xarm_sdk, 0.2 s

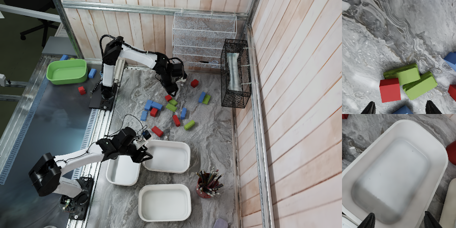R 306 -90 133, 68 19 -71, 53 -80 29, 56. L 391 316 89, 22 -1 -98, 53 -84 12, 57. Camera 451 -510 1233, -4 51 -86, 100 8 0
right.set_servo_cartesian([306.3, -90.2, 132.6, 157.4, -39.9, 48.3])
right.set_gripper_position(506)
left.set_servo_cartesian([391.0, 315.8, 88.6, 172.7, -10.3, 33.8])
left.set_gripper_position(511)

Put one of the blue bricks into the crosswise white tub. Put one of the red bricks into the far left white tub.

right.set_servo_cartesian([294.1, -54.7, 132.8, 158.9, -34.1, 51.9])
right.set_gripper_position(507)
left.set_servo_cartesian([371.5, 317.2, 74.8, 180.3, 0.1, 38.4])
left.set_gripper_position(504)
